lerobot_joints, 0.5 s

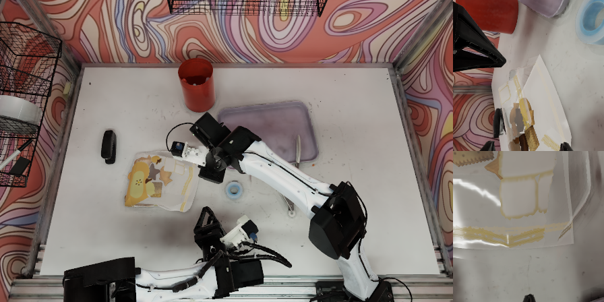R joints 48 128 113 -56 -11 -28, 325 97 92, 8 38 -92, 98 -22 -1, 0. L joints -80 96 47 -42 -69 -14, 197 83 94, 92 17 -36, -31 -27 -91, 44. Camera 34 34 906, 39 0 -92, 0 -100 0
{"right_j1.pos": 47.8, "right_j2.pos": 128.0, "right_j3.pos": 113.2, "right_j4.pos": -55.8, "right_j5.pos": -11.1, "right_j6.pos": -28.3, "right_grip.pos": 0, "left_j1.pos": -80.0, "left_j2.pos": 96.5, "left_j3.pos": 47.1, "left_j4.pos": -41.9, "left_j5.pos": -69.5, "left_j6.pos": -13.8, "left_grip.pos": 48}

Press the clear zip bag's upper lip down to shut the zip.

{"right_j1.pos": 48.2, "right_j2.pos": 127.8, "right_j3.pos": 113.3, "right_j4.pos": -56.7, "right_j5.pos": -10.4, "right_j6.pos": -27.8, "right_grip.pos": 0, "left_j1.pos": -85.8, "left_j2.pos": 94.4, "left_j3.pos": 51.2, "left_j4.pos": -60.5, "left_j5.pos": -63.3, "left_j6.pos": -22.2, "left_grip.pos": 48}
